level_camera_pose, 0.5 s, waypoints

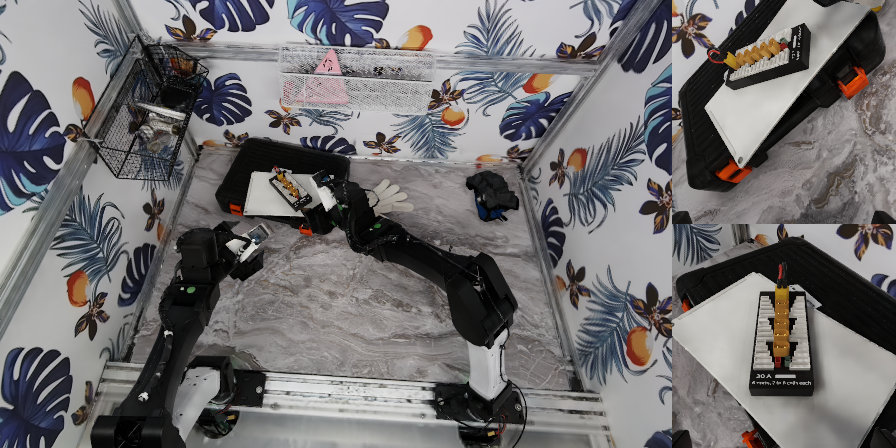R -39 760 530, -57 45 68, 77 0 64, 87. L -206 756 415, 30 52 80, 61 54 -58, 90. Camera 944, 1 85 52, 100 -1 0
R490690383443545568577500564087 L448689354530552580561554442090

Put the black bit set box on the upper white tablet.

R490691383443546568577500564088 L448689354530551580560555442090
